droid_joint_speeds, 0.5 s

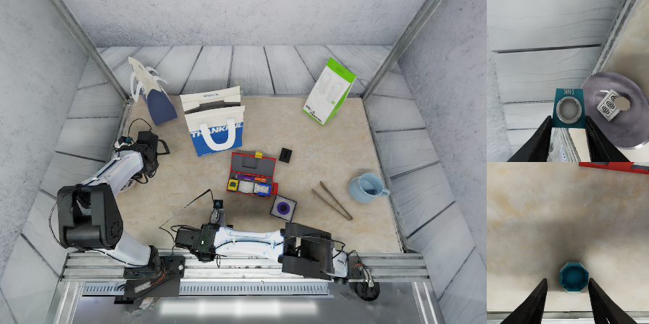R joints 82 121 86 -52 18 83, 113 88 25, 31 1 -95, -4 -100 -2, 56. L joints 1 101 63 -50 -62 -14, 299 463 122, -1 88 -47, 30 -45 -84, 44. Camera 0 0 850, 43 0 -90, 0 -100 0

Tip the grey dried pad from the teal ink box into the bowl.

[0.00, 0.00, 0.00, 0.00, 0.00, 0.00, 0.38, -0.01, 0.01, 0.03, -0.05, 0.00, -0.45, 1.00]
